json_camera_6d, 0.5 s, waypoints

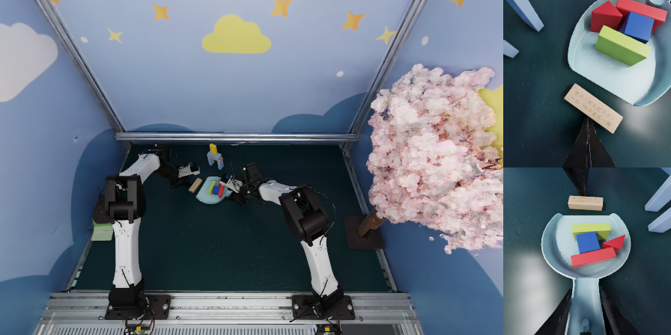R -91 122 997, -66 24 71, 35 -74 58, 32. L -290 77 1046, 52 46 72, 18 77 -62, 0. Camera 894, 1 -61 -79
{"right": {"position": [-0.091, 0.122, 0.997], "rotation": [-0.663, -0.628, -0.408, 0.346, -0.740, 0.577], "gripper": 0.032}, "left": {"position": [-0.290, 0.077, 1.046], "rotation": [0.837, -0.448, -0.314, 0.178, 0.766, -0.617], "gripper": 0.000}}

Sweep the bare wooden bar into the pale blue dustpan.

{"right": {"position": [-0.089, 0.125, 0.995], "rotation": [-0.664, -0.636, -0.393, 0.363, -0.734, 0.574], "gripper": 0.000}, "left": {"position": [-0.264, 0.081, 1.035], "rotation": [0.843, -0.443, -0.306, 0.182, 0.769, -0.613], "gripper": 0.000}}
